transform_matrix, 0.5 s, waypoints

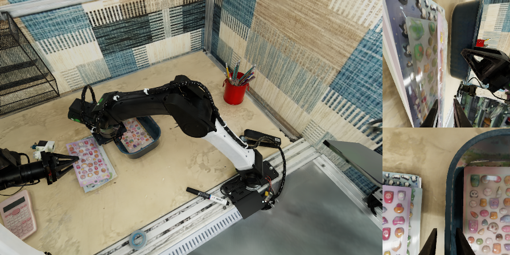R 382 64 56, 41 9 -91, 15 -99 -3, 25. L 339 203 59, 7 -92 -39, 6 -38 92, 18. Camera -136 7 701, 51 -28 -81, -49 -87 0
right matrix: 0.899 0.145 0.413 0.382 0.119 -0.989 0.089 0.064 0.422 -0.031 -0.906 0.056; gripper: 0.025
left matrix: 0.996 0.063 0.065 0.339 0.084 -0.381 -0.921 0.203 -0.033 0.922 -0.385 0.059; gripper: 0.018

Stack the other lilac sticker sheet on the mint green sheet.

right matrix: 0.906 0.139 0.401 0.377 0.119 -0.990 0.075 0.061 0.407 -0.020 -0.913 0.041
left matrix: 0.997 0.047 0.063 0.342 0.078 -0.471 -0.879 0.202 -0.012 0.881 -0.473 0.054; gripper: 0.028
